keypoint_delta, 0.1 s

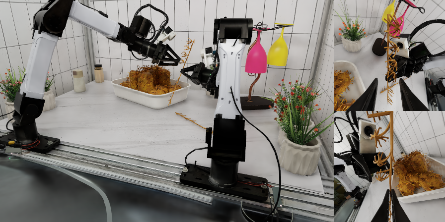R 67 219 963, -83 -7 55, 41 59 70, 3. L 35 180 981, 92 39 -5, 15 -46 -87, 41. Camera 385, 0 37 93, 100 1 0

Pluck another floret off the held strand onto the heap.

R500500500502502503498497497 L509497500500496492502500500
